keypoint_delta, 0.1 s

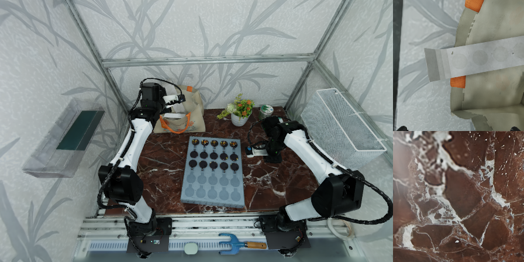R 312 727 362, 1 100 -1, 9 1 100, 7. L -171 544 615, 10 44 89, 19 87 -45, 69. Camera 881, -3 80 60, 100 3 0

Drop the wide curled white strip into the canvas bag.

R500500500500500504499500495 L499469450501504499497497503
